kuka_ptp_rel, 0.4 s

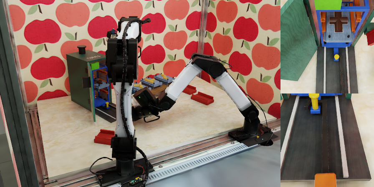R joints 61 131 77 19 36 21, 356 137 32, 84 29 -46, 33 -94 2, 20. L joints -30 93 103 -67 -33 -40, 377 192 295, 66 24 -71, 34 -94 -1, 79. Camera -699 577 632, 83 -40 -40, -43 -90 0

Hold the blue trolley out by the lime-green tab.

R: PTP_REL {A1 3.16, A2 -3.55, A3 -6.35, A4 0.48, A5 2.41, A6 2.42}
R: GRIP(4.8)
L: GRIP(78.7)
